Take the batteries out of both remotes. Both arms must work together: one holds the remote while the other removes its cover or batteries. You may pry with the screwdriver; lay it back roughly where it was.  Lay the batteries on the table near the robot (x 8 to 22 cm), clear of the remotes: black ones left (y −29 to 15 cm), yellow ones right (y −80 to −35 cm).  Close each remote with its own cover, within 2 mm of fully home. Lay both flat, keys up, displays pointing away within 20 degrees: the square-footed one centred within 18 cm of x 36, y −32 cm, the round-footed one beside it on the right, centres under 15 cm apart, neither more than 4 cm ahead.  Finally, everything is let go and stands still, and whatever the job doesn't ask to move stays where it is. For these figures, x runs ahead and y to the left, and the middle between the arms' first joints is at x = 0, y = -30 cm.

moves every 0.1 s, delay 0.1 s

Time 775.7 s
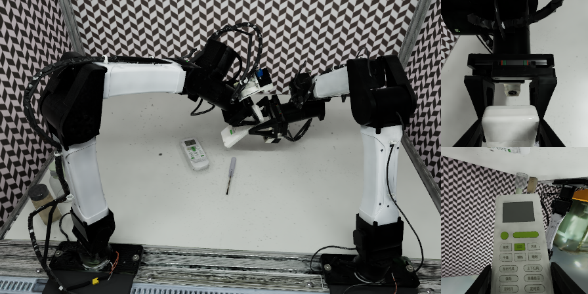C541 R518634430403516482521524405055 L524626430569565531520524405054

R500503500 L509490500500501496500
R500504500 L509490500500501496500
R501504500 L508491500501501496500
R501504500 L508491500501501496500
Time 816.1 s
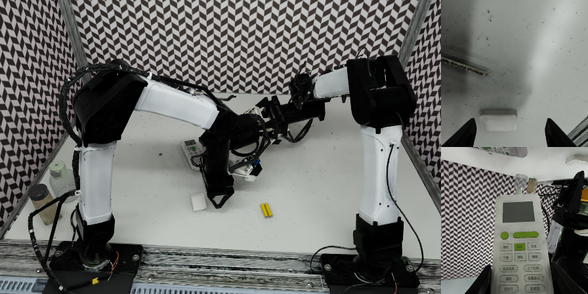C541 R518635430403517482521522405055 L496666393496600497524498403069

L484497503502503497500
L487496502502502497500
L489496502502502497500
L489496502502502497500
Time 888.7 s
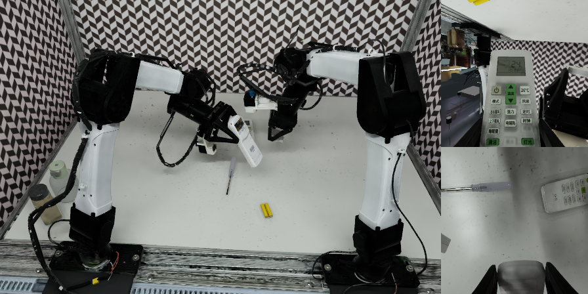C541 R537648434471595508518497598045 L515634416586526457542509590053

R530529499493493482500
R531533499492493481500
R531533497493493482500
R528530497493494484500
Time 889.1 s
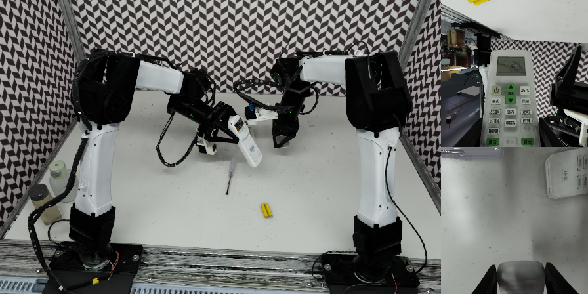C541 R543658437485599505512496599045 L515634416586526457542509590053

R524528495493495487500
R520525494494496489500
R517522493494497492500
R516519490494498493500
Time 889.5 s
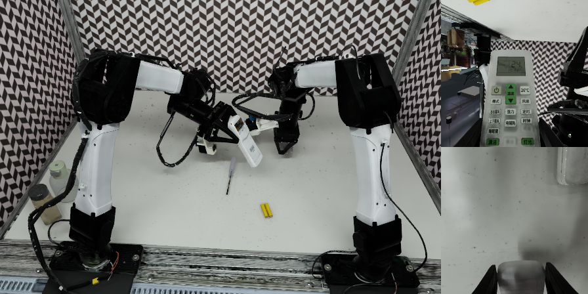C541 R547665440495600504507496600045 L515634416586526457542509590053

R514519487493498494500
R514519485493499495500
R514520483492499495500
R513520483492500495500
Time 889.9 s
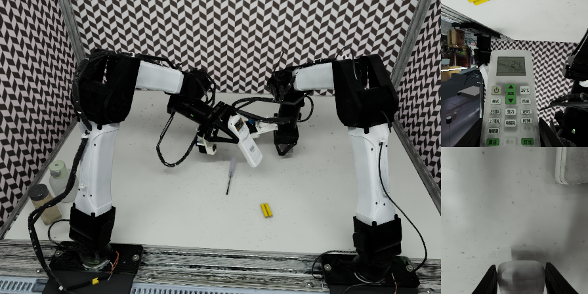C541 R547668441497600506506494600045 L515634416586526457542509590053

R513517483492500495500
R513516483492500496500
R512515482491500496500
R512514482491500496500
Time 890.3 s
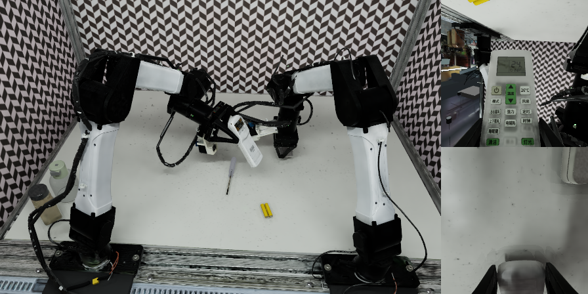C541 R547671441497600507505494600045 L515634416586526457542509590053

R512512481491500496500
R512510481491500496500
R513510481491500496500
R513510481491500496500
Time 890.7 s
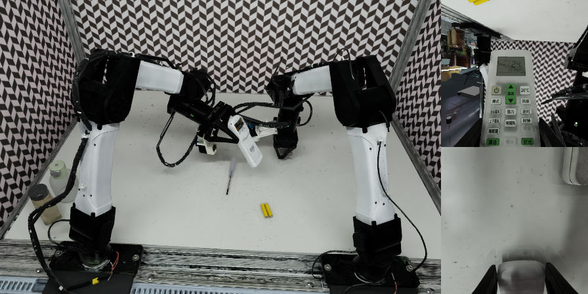C541 R547671442497600506505494600045 L515634416586526457542509590053

R513510481491500496500
R511508482492500496500
R508506486493500497500
R505502490496499498500
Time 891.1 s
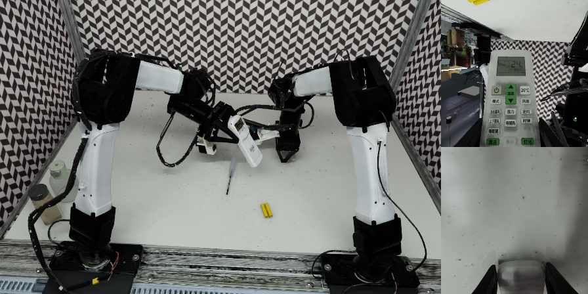C541 R549673439499600502506498600045 L515634416586526457542509590053

R502501495
R501500498
hold
R500498501
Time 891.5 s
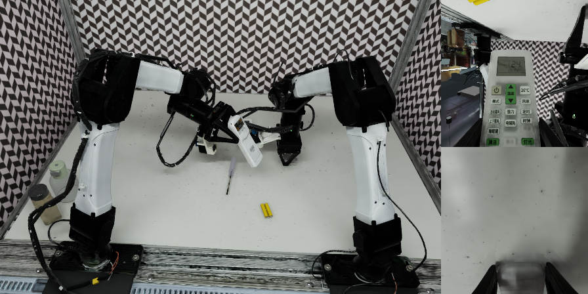C541 R550674437500600498505502600045 L515634416586526457542509590053

R500498501
R500498501
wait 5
R499499501500500500514 L497497496
R499499501500500500512 L494494492
R499494501500500500508 L487487481
R499489501 L482481473
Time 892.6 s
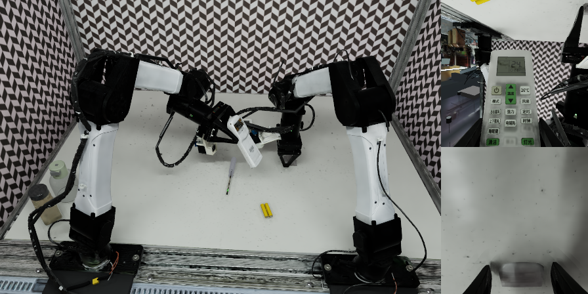C541 R550674436501600498505502600057 L514633415586526457542510590053

R499489502 L485484478
R497481503501499501500 L484483478
R494473504502498502500 L482485476
R494472504502497502500 L482490477
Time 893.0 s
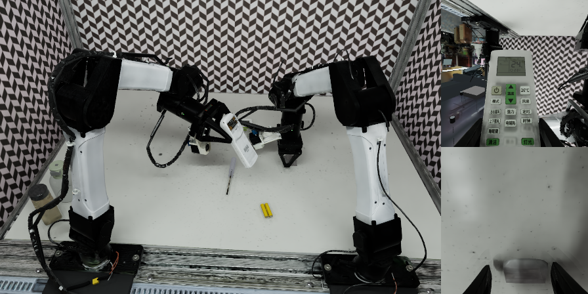C541 R551673435501600496505504600057 L510626407586526457543507590053

R486474502502492504500 L481485474
R479477499500488506500 L480484473
R480482498500489506500 L484490479
R473486495499485509500 L487493484
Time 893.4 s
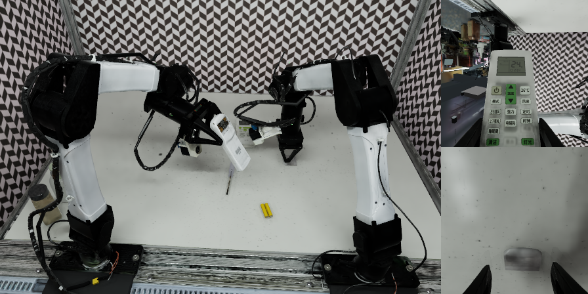C541 R549668436500600496499504600057 L504620398587526457543507590053

R468490492498481510500 L491497488497500502490
R462491491497477512500 L493502492497500502490
R459492492496476513500 L495502495
R458495491495475513500 L497504498
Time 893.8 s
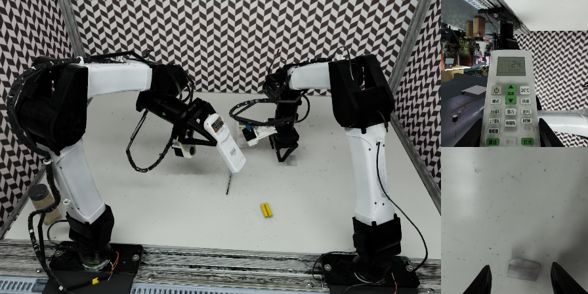C541 R542666434494600493482505598057 L501617395586526457543508590053

R459500489494475512500 L498504500
R461504486492475511494 L498504500
R461504484492474511494 L498504501
R461503485492474512488 L499504501
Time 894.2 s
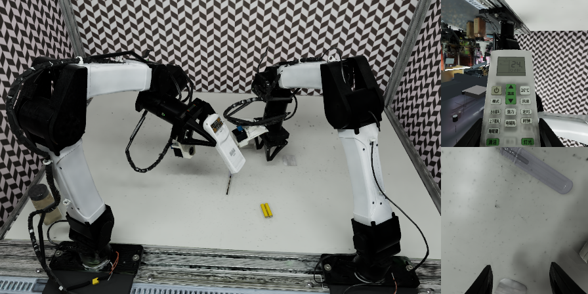C541 R532665432486598488458506591053 L501618394586526457543508590053

R461502484492475512491 L500503500
R462501484492475512495 L500502500
R465502483492477511500 L500502500
R472501484492481509500
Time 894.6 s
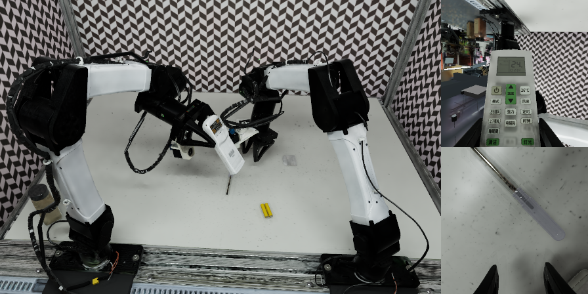C541 R522666430481596480437504578043 L501618394586526457543509590053

R477501485492485507500
R480501486493487506500
R481501487494489506500
R483502487494490505500
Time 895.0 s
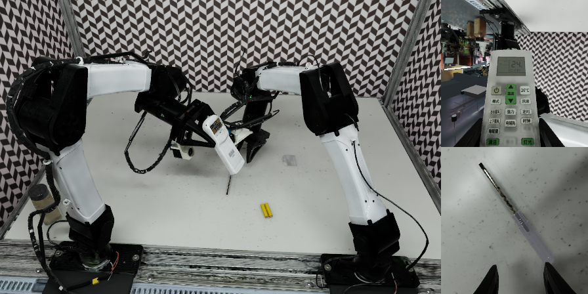C541 R516666428479594474426502567043 L501618394586526457543509590053

R483502488494491505500
R484502489494491504500
R484503488494492504500
R486503488494493504500
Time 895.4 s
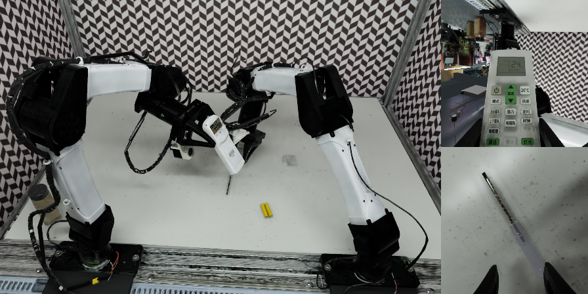C541 R513666427478593470421500561043 L501618394586526457543509590053

R489502489494495503500
R491502491495497502500
R493502492495498501500
R493502491495499501500
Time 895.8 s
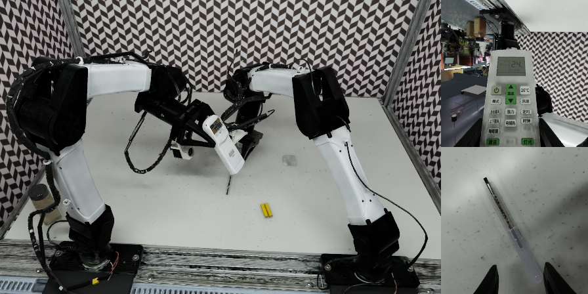C541 R512666427478592468418500557043 L501618394586526457543509590053

R493502492495499501500
R493503492496499501500
R494502493496499501500
R496501494
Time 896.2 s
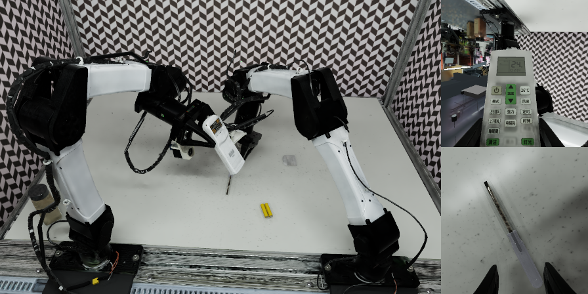C541 R511666425477591466417501556043 L501618394586526457543509590053

R498500497
hold
hold
hold
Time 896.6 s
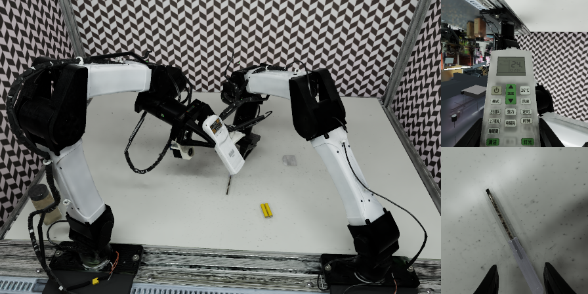C541 R510667424477590464417501556043 L501618394586526457543509590053

hold
R500503501
R500505500501498500500
R500510499501497500500
R500514499501496500500
R500517498501496500500
R500518498500496499500
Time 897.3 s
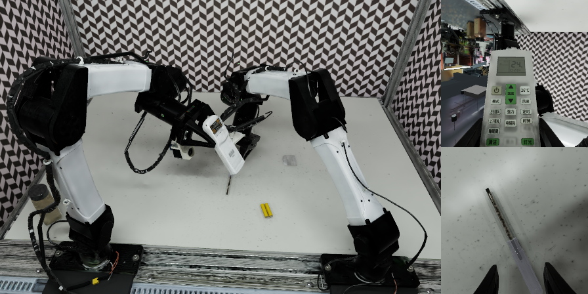C541 R509667424477590464416501554043 L501618394586526457543509590053

R500518498500497499500
R500516499
R500512500
R501511500
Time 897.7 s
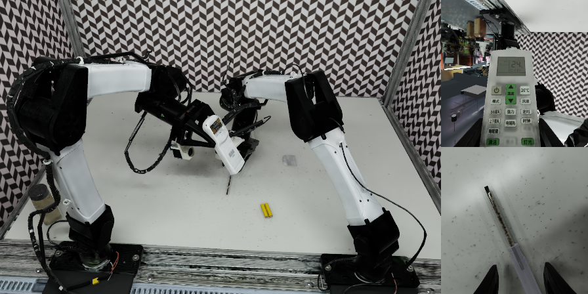C541 R509671423478590462415501552043 L501618394586526457543509590053

R501511500
R501510500
R501509500
R502508499
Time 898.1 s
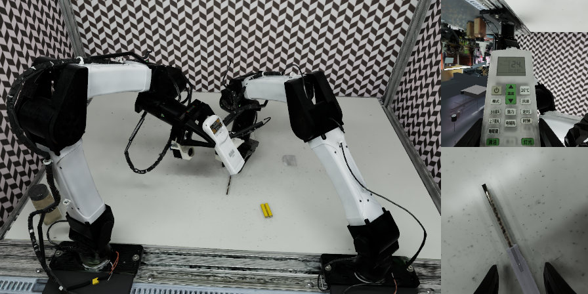C541 R509672423478590463415501552043 L501618394586526457543509590053

R502508499
R502507499
R502507499
R501506500
R501504501
